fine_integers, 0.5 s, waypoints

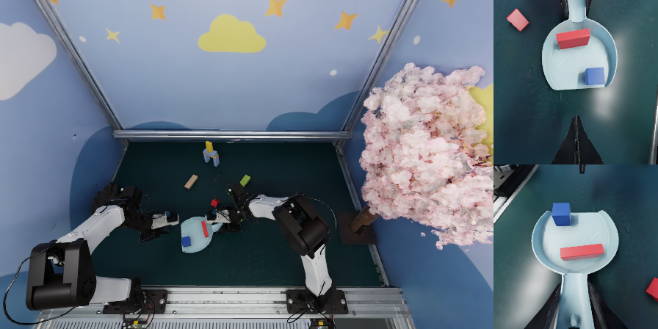R 253 47 27, -18 70 -69, 97 23 -3, 32. L 223 242 65, 7 -47 -88, -99 -17 2, 0. Camera -87 -57 894, 61 -1 -79, 0 -100 1
25328,4682,2668,-15165,-18938,-6151,3196,22309,24229,6454,21146,-17731,5218,0

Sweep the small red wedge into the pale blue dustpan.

26027,1596,5453,-14773,-15618,-9030,0,26420,24210,7049,19799,-18909,5038,0
